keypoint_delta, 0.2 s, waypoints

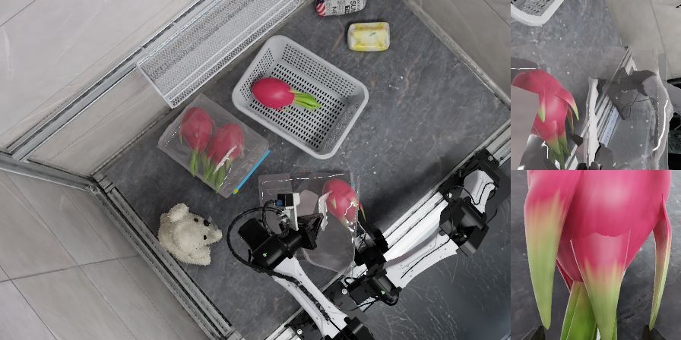R 308 1314 1, -19 71 67, 86 -21 47, 66. L 163 1125 36, 72 44 54, 57 -81 -11, 2. Camera 1351, 0 99 14, 100 0 0

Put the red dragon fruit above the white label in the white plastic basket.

R494504510492497499493502501 L500500500497504500503496500
